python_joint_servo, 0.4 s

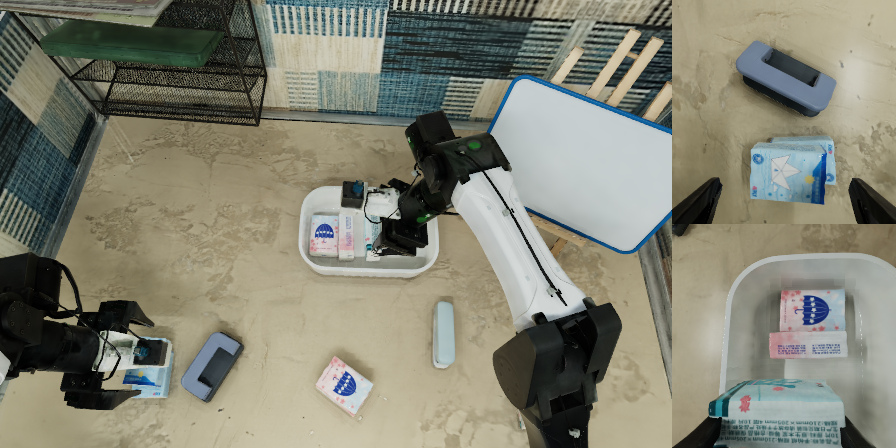R joints 21 143 140 -79 -31 -68, 442 -43 97, -10 53 -84, 99 4 -10, 64. L joints 17 77 54 -68 22 107, 214 303 98, 7 -37 -93, -100 -2 -7, 91. Camera 145 -3 762, 42 4 -91, 8 -100 -1
right.servo_j([0.375, 2.494, 2.441, -1.387, -0.549, -1.185])
right.gripper.move(0.064)
left.servo_j([0.292, 1.340, 0.941, -1.192, 0.388, 1.866])
left.gripper.move(0.091)

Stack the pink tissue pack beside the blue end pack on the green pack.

right.servo_j([0.374, 2.224, 2.193, -1.459, -0.318, -1.218])
right.gripper.move(0.023)
left.gripper.move(0.092)
